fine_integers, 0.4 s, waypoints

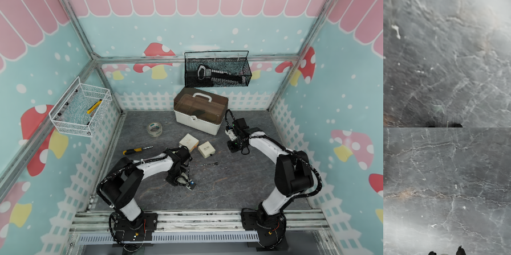R 359 -205 82, 28 11 -96, 36 -93 0, 12. L 187 107 14, -9 -12 -99, -82 57 0, 12. Camera -124 46 887, 62 -1 -78, -1 -100 1
35890,-20475,8246,-30008,-5644,-4551,1200,18710,10701,1375,13972,-26666,943,1189

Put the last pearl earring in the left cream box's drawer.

35899,-20544,8250,-30040,-5649,-4578,880,18710,10701,3875,13908,-26619,891,856
